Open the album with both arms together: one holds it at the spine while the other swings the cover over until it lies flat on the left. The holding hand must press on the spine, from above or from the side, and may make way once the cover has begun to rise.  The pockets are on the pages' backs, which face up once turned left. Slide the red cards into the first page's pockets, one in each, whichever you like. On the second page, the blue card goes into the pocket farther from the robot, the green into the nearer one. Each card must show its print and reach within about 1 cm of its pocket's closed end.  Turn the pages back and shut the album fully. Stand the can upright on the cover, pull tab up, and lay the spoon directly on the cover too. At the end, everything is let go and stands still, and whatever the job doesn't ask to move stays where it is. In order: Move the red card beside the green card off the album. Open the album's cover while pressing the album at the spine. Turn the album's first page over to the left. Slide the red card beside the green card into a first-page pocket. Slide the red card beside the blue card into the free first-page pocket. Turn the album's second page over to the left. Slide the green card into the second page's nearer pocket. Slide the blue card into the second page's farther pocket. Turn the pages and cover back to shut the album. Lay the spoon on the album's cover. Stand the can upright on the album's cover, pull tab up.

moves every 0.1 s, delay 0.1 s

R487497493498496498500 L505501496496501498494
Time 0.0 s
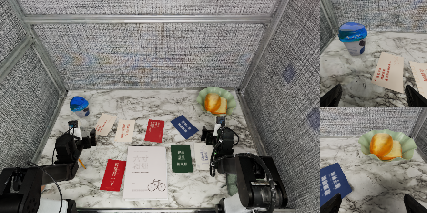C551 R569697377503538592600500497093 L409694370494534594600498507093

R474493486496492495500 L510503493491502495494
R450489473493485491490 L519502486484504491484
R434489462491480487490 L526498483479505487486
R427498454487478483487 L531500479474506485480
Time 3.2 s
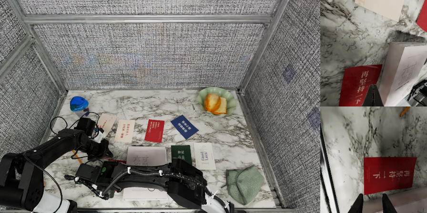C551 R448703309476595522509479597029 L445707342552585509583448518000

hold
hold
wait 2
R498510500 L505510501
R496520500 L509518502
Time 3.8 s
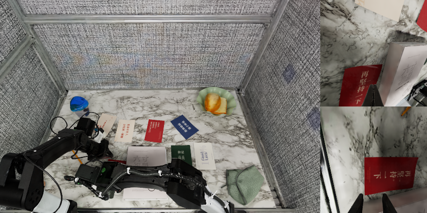C551 R448704308476595522509479598029 L445707342552585509583448518000

R495527499 L511523502
R498527499 L506521500
R499524499 L502517501
R499518500 L499515502
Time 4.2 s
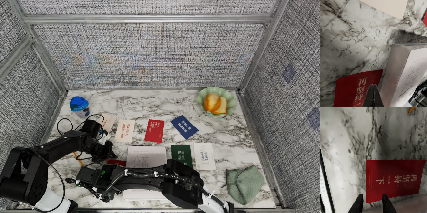C551 R447710308477595522508480598029 L449712342552585507583447517000

R498516500 L499515500
R499515500 L498514498
R500516500 L498512498
R501516500 L498512498
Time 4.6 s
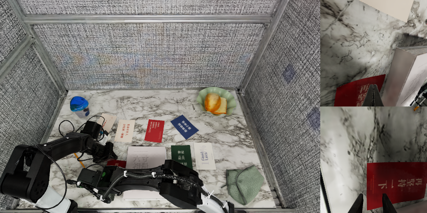C551 R446713308476595522508480598029 L449715343552585509583447517000

R501514499 L498511497
R501514500 L498513496
R501514500 L498513497
R502513500 L498512496
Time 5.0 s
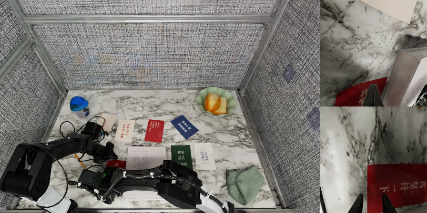C551 R446715308476595522508480598029 L449716343552585509583447517000

R502511499 L497510496
R502509500 L497507496
R502507500 L497506497
R503507499 L497506496
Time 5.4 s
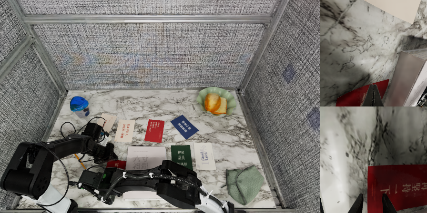C551 R446716308476594522508480598029 L449718343552585509583447517000

R503507499 L497506496
R503506499 L497506496
R501503500 L498504498
L498502500
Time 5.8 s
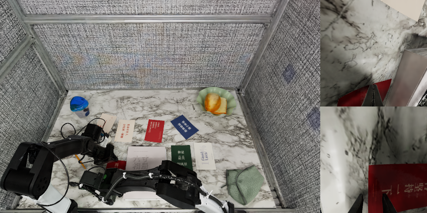C551 R446717308476595522508480598029 L449719342552585509583447517000

hold
hold
L500501500
L500503500
L500503499
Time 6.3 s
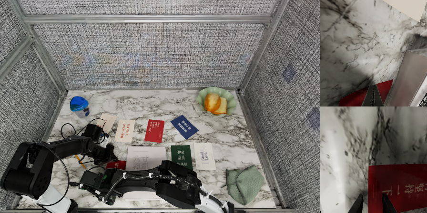C551 R446718308476595522508480598029 L449719342552585509583448517000

L500503499
L500502499
L499502499
L499502498
L500502499
L500502498
L499502499
L499502499
L499502498
L500502498
L500502498
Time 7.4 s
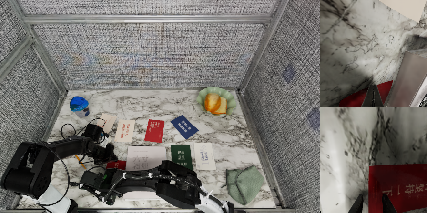C551 R446718308476595522508480598029 L449719343552585510583447517000

L499502498
R500501501 L499503498
R500503502 L499504498
R501503503 L499505498
R500502505 L499505498
R499500504 L498505497
R498499502 L498505497
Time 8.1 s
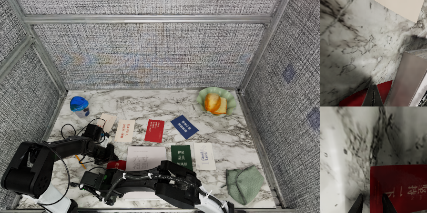C551 R447719308477595522508480598029 L449719343553584510582446516000

R498499503 L497505497
R498499503 L497505497
R498499503 L497505497
R498499502 L497505497
R499499502 L497505497
